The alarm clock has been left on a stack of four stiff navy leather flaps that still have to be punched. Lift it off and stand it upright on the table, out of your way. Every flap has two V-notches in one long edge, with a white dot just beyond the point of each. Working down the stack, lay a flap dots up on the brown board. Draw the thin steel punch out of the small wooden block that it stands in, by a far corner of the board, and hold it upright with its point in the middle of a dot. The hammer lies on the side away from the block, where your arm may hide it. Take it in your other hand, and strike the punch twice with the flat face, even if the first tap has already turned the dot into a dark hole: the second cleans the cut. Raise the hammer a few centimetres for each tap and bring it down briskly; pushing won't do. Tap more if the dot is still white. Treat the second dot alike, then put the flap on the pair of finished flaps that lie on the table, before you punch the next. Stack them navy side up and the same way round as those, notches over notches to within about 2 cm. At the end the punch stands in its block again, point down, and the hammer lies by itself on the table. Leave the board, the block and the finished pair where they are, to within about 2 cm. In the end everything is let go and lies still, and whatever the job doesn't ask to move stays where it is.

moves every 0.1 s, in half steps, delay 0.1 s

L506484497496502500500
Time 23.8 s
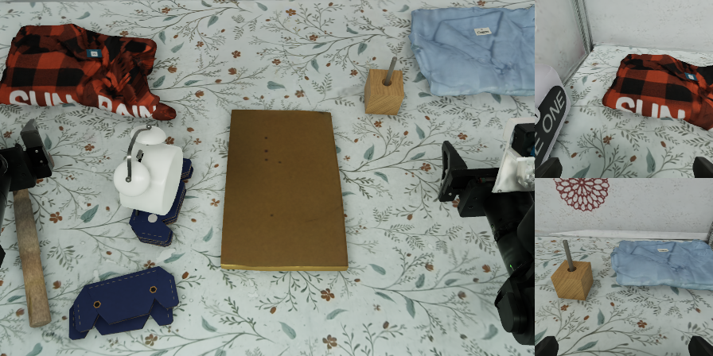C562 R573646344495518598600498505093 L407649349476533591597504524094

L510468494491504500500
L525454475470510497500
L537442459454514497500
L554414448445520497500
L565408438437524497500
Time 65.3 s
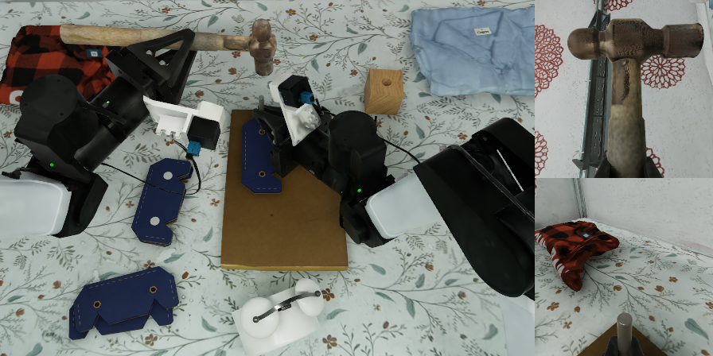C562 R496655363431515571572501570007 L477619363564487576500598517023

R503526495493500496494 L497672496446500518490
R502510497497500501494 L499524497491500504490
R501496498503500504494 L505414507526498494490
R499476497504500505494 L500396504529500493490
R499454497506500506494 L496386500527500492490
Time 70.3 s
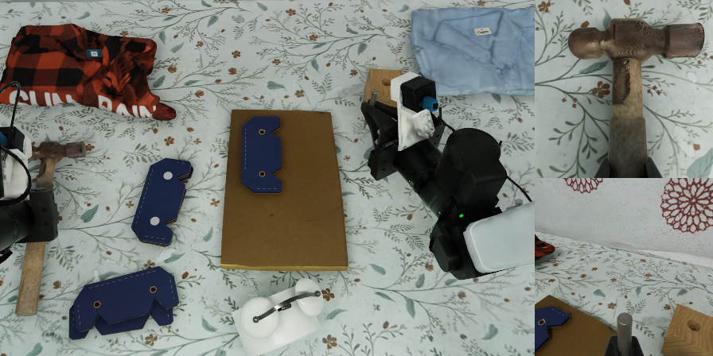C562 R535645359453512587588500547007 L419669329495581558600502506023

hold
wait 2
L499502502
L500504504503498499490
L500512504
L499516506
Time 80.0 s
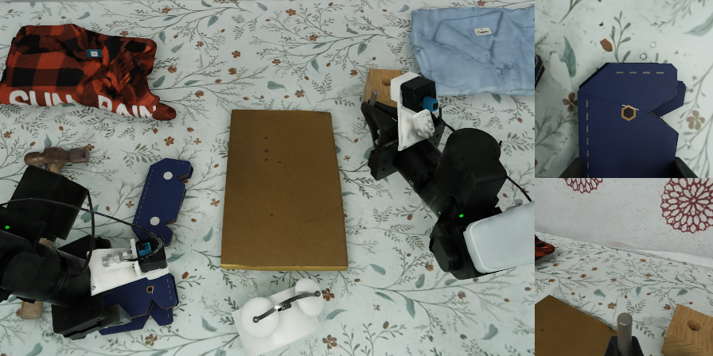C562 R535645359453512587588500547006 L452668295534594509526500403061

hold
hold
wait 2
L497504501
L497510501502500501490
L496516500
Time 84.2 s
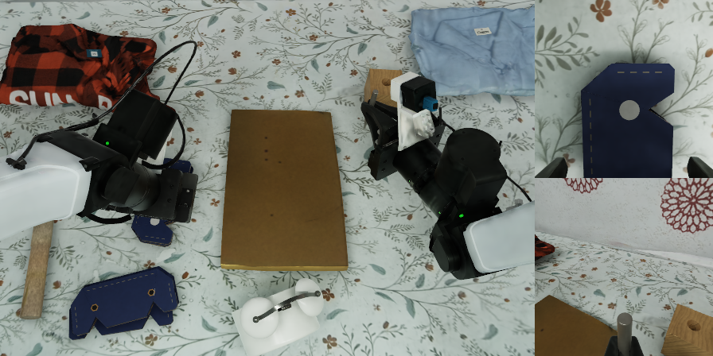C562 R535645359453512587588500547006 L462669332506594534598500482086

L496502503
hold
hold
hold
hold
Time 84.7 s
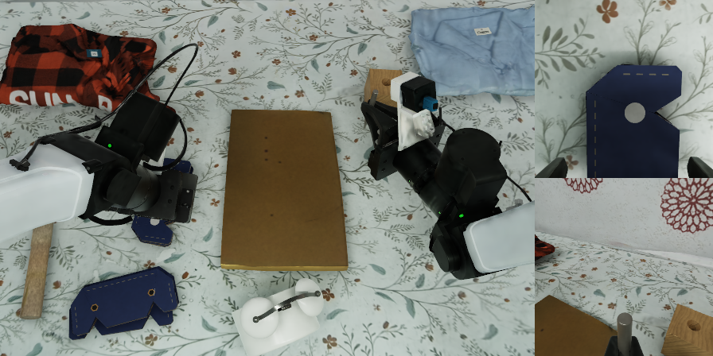C562 R535645359453512587588500547006 L461669333504593535599502484086

L501502498498500499460
L501502498498500499460
L501502498498500499472
L499502497499500502480
L499502497499500502480
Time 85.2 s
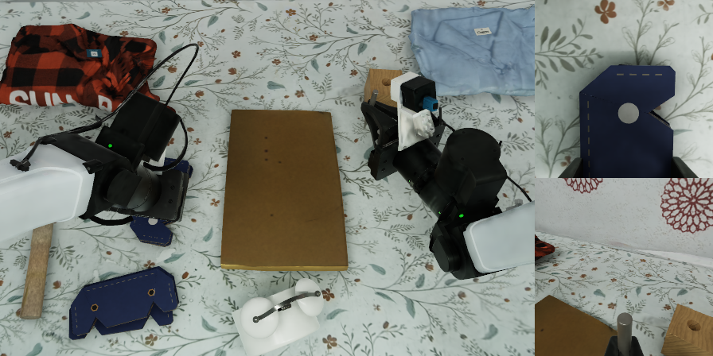C562 R535645359453512587588500547006 L461669333505593535599501483061

L498502499499500502480
L501480503503500499490
L504460509506500497490
L503440504504500497490
L500422500
L528426516503492499490
L552440529503486499490
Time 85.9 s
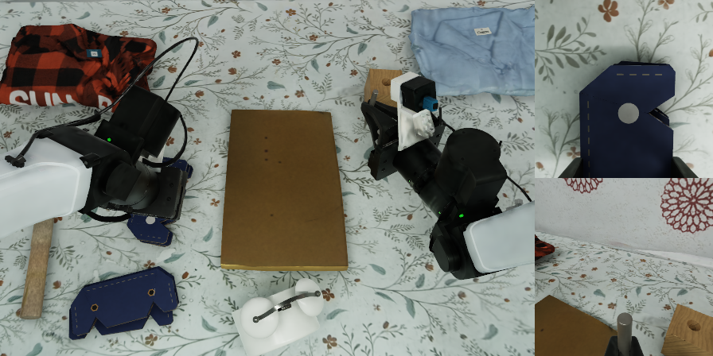C562 R535645359453512587588500547006 L461666332504594534599502484061

L593458547501480498490
L609482551497478501490
L614492550495476504490
L612488549497476505490
L611482555502480501490
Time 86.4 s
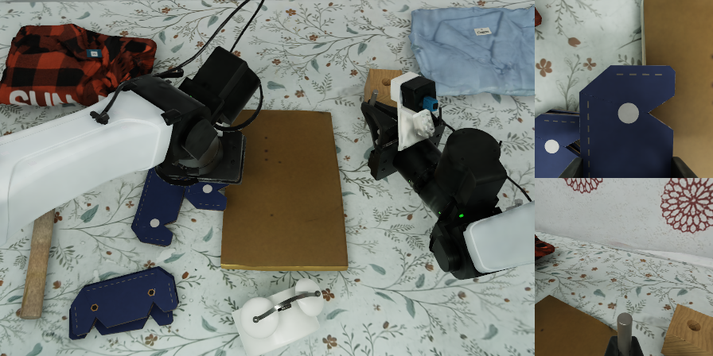C562 R535645359453512587588500547006 L483661343502594534600501491061

L609480559505484498490
L565502539504488500490
L525524516501492503490
L489540499497494505490
L487542499500494504490
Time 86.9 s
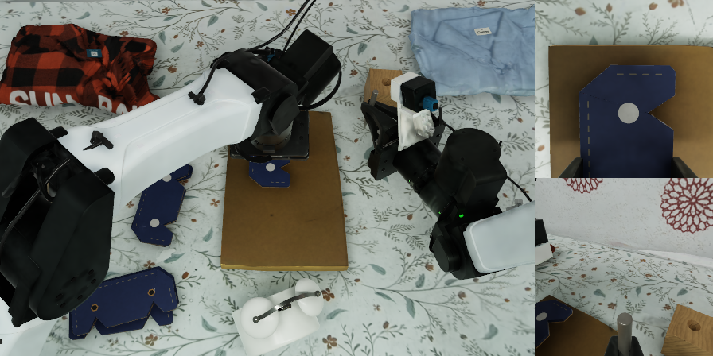C562 R535645359453512587588500547006 L502663351501593536600500497061

L490536501500496504490
L493528505
L495512509
L494510506
L495510502
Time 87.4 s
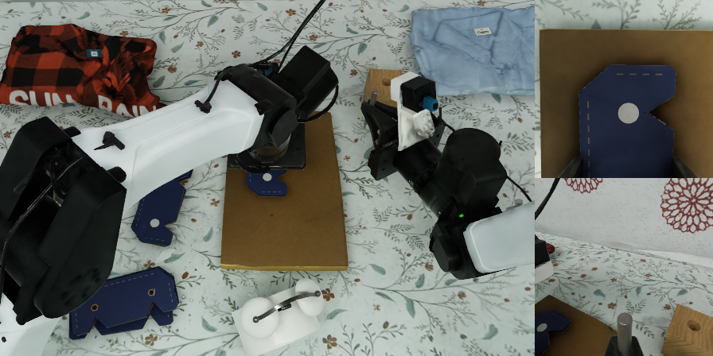C562 R535645359453512587588500547006 L501668350500594535600501498061

L494510503
L494510503501498503520
L492510502501498503520
L495510502501500503517
L496506503
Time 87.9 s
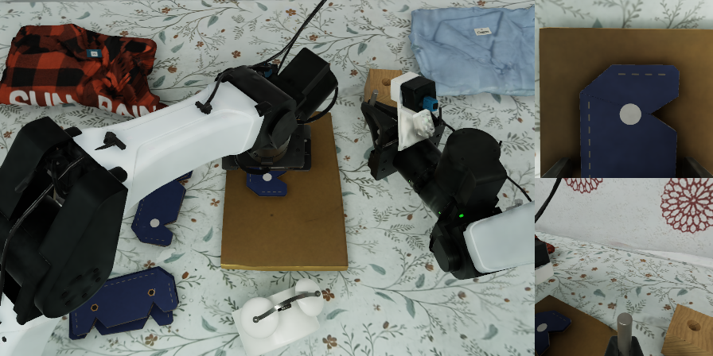C562 R535645359453512587588500547006 L501669350499594535600501499079

L499484502500500500500
L501462503504500497500
L497436496501500498500
L494410490
L495382493505500496500
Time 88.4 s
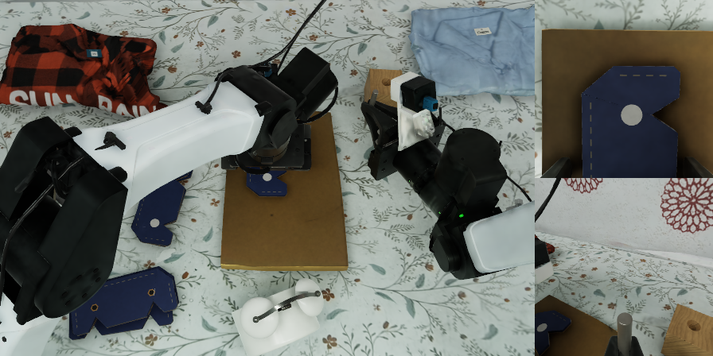C562 R535645359453512587588500547006 L500668350498594535600502499079

L495364497509500491500
L452374492512504491500
L409392483513506489500
L360418477516506493500
L347434483518506492500
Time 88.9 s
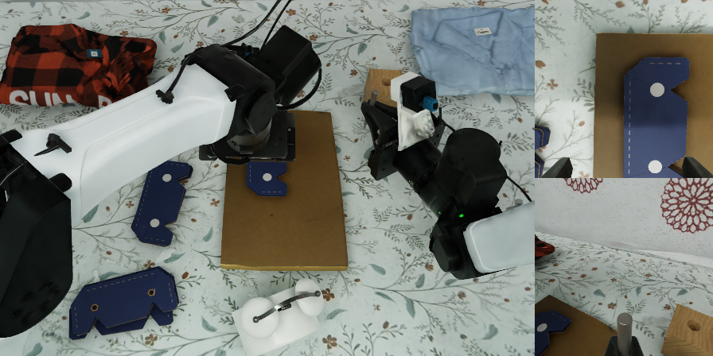C562 R535645359453512587588500547006 L490657346497594535600503499079

L355446488525506491493
L368452490534508489493
L371460485537510491488
L369462484539510492492
L370462487541512493489
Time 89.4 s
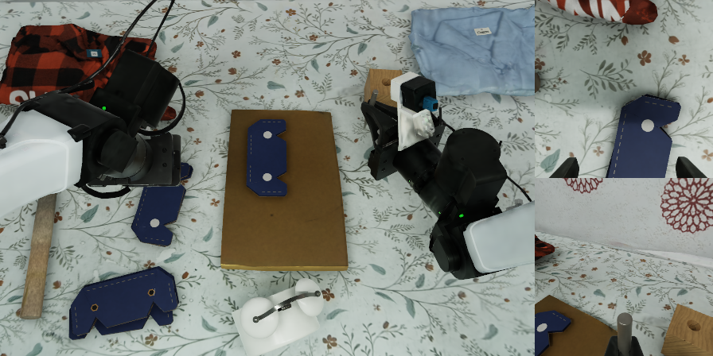C562 R535645359453512587588500547006 L454657337494591541600505504068

L371462490541514496493
L371466492541508496490
L371468492541504496493
L416490503531506497495
L460510514524510498500
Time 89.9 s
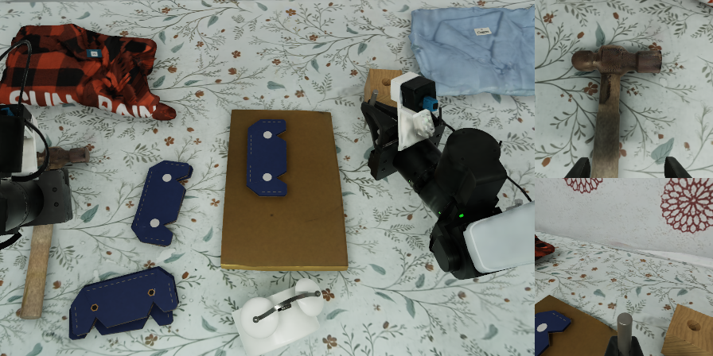C562 R535645359453512587588500547006 L422660328490584553599503513054

L502518529519516499500
L513522530518516496500
L512522527515512497500
L510522524515510497500
L508514523513508498500
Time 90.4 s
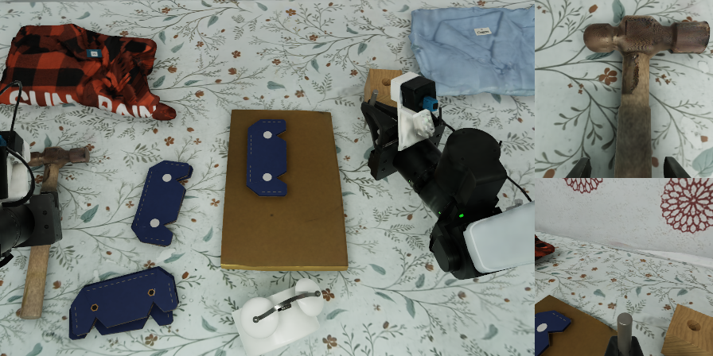C562 R535645359453512587588500547006 L418670327492584554599504510053

L507506520511508497500
L507492520511506497500
L507492513509506496500
L507492508506506497500
L508492507504506497500
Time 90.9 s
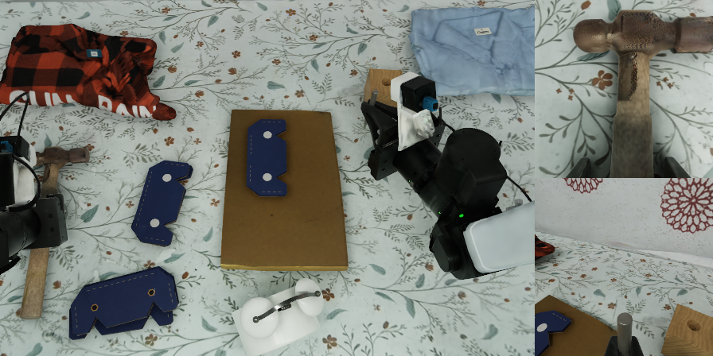C562 R535645359453512587588500547006 L419673328492582556600503509053

L506492506504506497500
L506492506504506497500
L506492506504506497500
L504492505
L504492505
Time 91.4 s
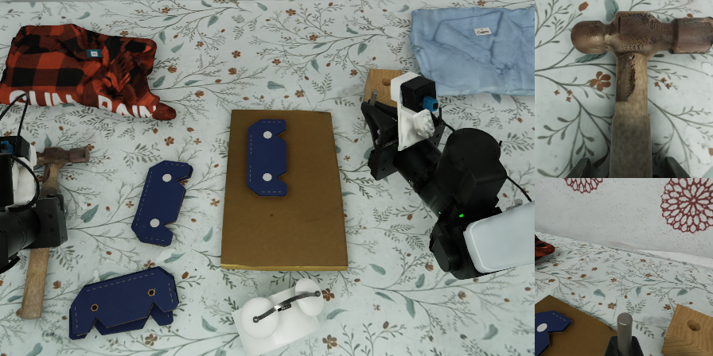C562 R535645359453512587588500547006 L419673328494582557600502508053

L502492505
L502492505
L500492504
L500492504
L500492504
L500492504
L500494504
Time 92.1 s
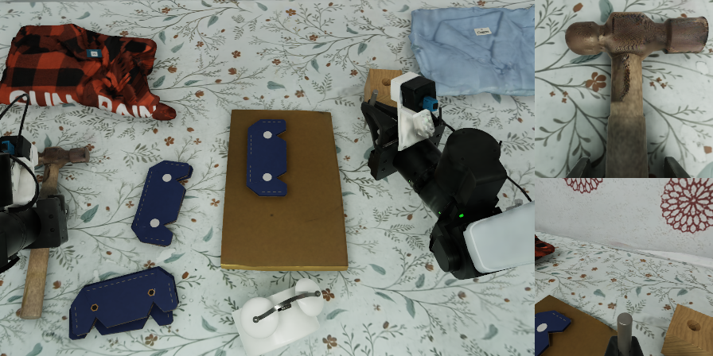C562 R535645359453512587588500547006 L419673328495582557600502506053

L499496502
hold
hold
hold
hold
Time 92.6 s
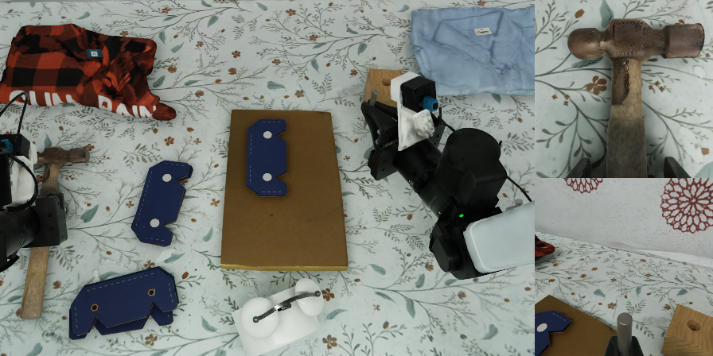C562 R535645359453512587588500547006 L419672329495581558600502506053

hold
L499502502500500500473
L499504502500500500473
L499508502500498500460
L499512497498500499473
L501512498497500501478
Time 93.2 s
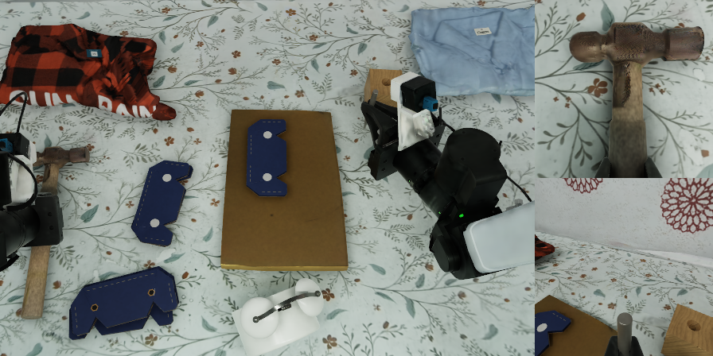C562 R535645359453512587588500547006 L419672329495581559600502507023

L501512498497500501478
L499512497497500501478
L502512497
L503492504503500499490
L501472510504500500490
L505458503502500501490
L506444497498500499490
L512408511508502507490
L517374530521506512490
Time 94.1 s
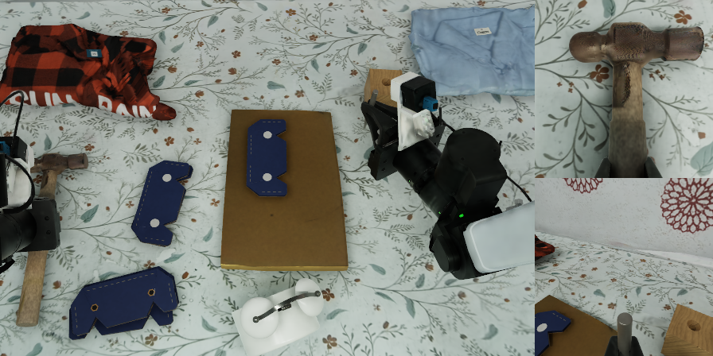C562 R535645359453512587588500547006 L419670325495584554600502507023

L535332552542518528490
L546302562556528538490
L557298562563536547490
L560306556567538549490
L559332554569538550490
